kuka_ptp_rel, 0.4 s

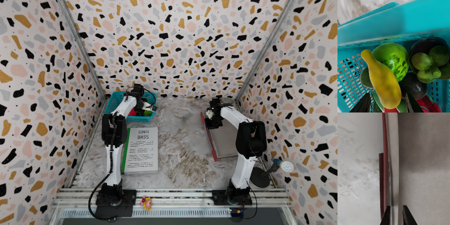R joints 7 114 88 -56 0 2, 406 -253 67, 15 1 -99, 10 -100 0, 17. L joints -8 132 117 -48 3 97, 552 216 101, 46 -12 -88, -85 24 -47, 45. Camera -136 54 862, 65 -2 -76, 0 -100 2

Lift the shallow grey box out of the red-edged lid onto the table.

R: PTP_REL {A1 0.09, A2 0.56, A3 -1.53, A4 2.14, A5 0.01, A6 0.09}
R: GRIP(16.5)
L: PTP_REL {A1 0.00, A2 -0.53, A3 3.93, A4 -4.63, A5 0.03, A6 -0.15}
L: GRIP(46.1)
